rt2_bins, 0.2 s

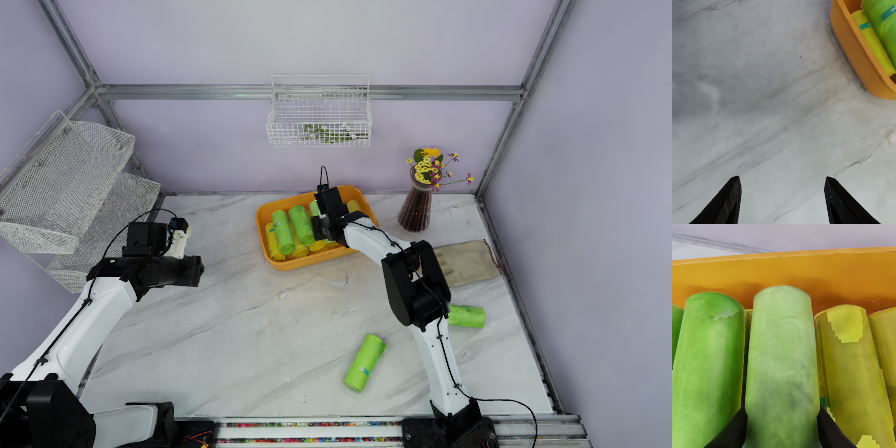R 539 -31 81, 64 23 -74, 29 -96 -5, 38. L 337 293 167, 56 -5 -83, -9 -100 0, 58. Camera -114 -58 883, 63 -1 -77, -1 -100 0

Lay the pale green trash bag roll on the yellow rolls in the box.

0 128 128 118 127 130 128 213 128 128 128 128 128 128 98
